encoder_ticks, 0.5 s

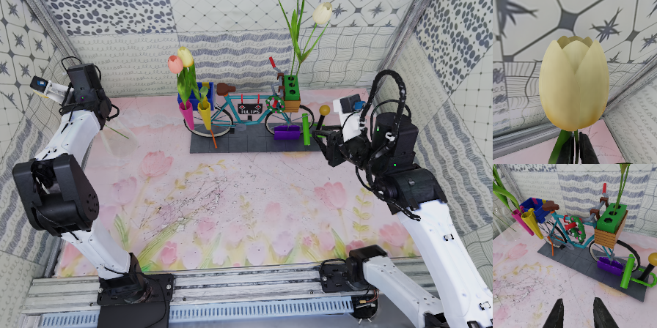R joints 9 47 54 -30 -20 1, 284 -194 318, 78 50 -38, 48 -87 -16, 22. L joints 7 104 85 -10 -47 -46, 486 498 259, 49 79 -36, 86 -36 37, 4. Camera -117 2 858, 51 -2 -86, -5 -100 -1
2145,2588,2665,1712,1815,2057,22,2130,3236,3017,1934,1519,1527,4

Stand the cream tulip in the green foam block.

2146,2588,2665,1712,1815,2057,22,2111,3199,3082,1889,1462,1595,1
